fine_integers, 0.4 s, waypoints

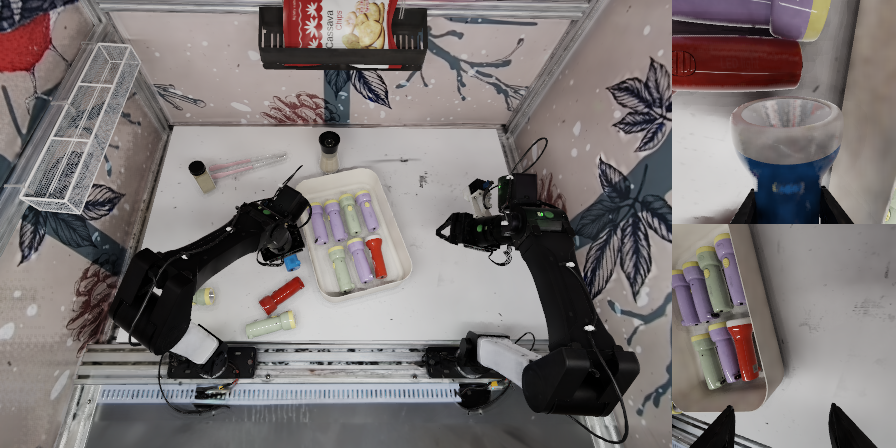R 259 -250 185, 33 40 -86, 0 -91 -42, 60. L 267 141 74, 19 -7 -98, 35 -93 13, 37. Camera -90 32 911, 46 -2 -89, 0 -100 2
25918,-24961,18451,-26736,997,-4540,5978,26710,14122,7397,29772,5577,2687,3663

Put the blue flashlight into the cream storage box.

25914,-24948,18456,-26729,993,-4539,5972,26940,4572,12161,31168,4385,2737,1527
